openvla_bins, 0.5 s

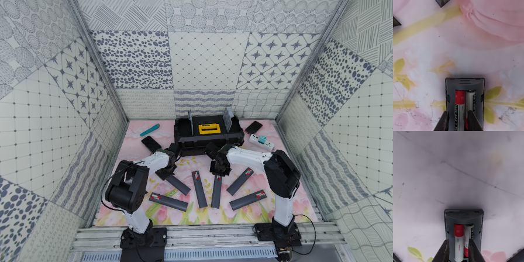R 123 242 903, -1 58 82, 98 17 -11, 18. L -180 243 901, -26 50 82, 61 -58 54, 18. Camera 877, 2 -65 -76

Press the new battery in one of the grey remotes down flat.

64 143 69 137 85 84 72 115 139 85 134 111 68 14
